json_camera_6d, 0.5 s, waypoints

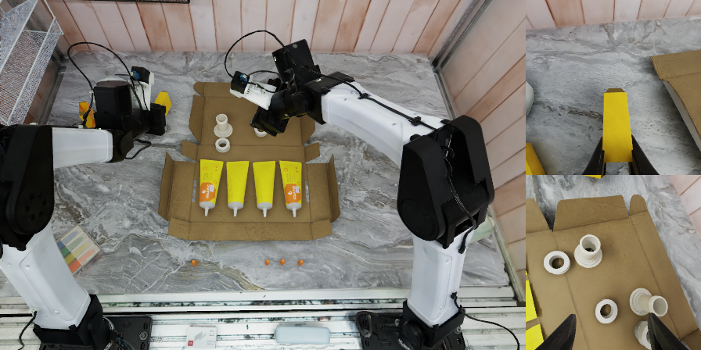R -9 -149 748, -52 -2 85, 35 -92 19, 65. L -264 -166 807, 18 -45 88, 98 16 -12, 20. Camera 702, 3 -45 -89
{"right": {"position": [-0.009, -0.149, 0.748], "rotation": [-0.778, -0.395, -0.489, 0.347, -0.919, 0.190], "gripper": 0.065}, "left": {"position": [-0.264, -0.166, 0.807], "rotation": [0.082, -0.882, -0.465, 0.980, 0.156, -0.123], "gripper": 0.020}}

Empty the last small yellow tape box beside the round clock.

{"right": {"position": [0.013, -0.128, 0.790], "rotation": [-0.761, -0.585, -0.280, 0.460, -0.791, 0.403], "gripper": 0.066}, "left": {"position": [-0.286, -0.175, 0.832], "rotation": [0.055, -0.842, -0.536, 0.998, 0.062, 0.005], "gripper": 0.019}}
